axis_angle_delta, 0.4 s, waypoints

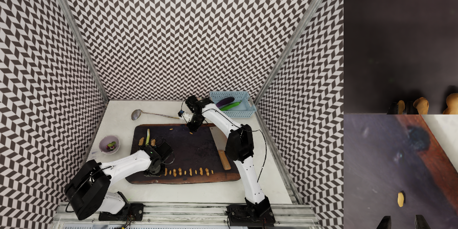R 427 -53 82, 9 9 -99, 82 -58 2, 27. L 176 155 46, 9 0 -100, 4 -100 0, 9. Camera -101 74 865, 63 0 -77, 1 -100 1

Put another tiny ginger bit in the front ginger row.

right position: -0.2 0.1 -0.2; rotation: 0.65 0.58 0.50 0.5; gripper: 2.7
left position: 0.0 0.1 0.0; rotation: 0.15 -0.97 0.17 0.4; gripper: 0.0
